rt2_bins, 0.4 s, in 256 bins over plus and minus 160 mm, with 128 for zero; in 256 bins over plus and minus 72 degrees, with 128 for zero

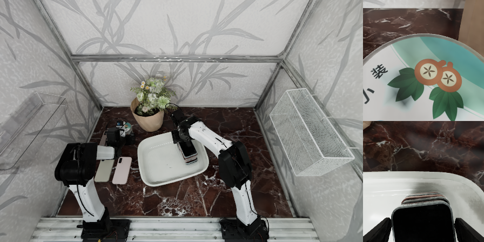R 422 -37 96, 37 6 -93, 23 -97 3, 76. L 487 319 26, 82 2 -56, 2 -100 0, 88. Camera -60 -28 847, 62 0 -78, 0 -100 0

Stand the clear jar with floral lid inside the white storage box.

0 128 128 128 128 128 128 1 128 128 128 128 128 128 0
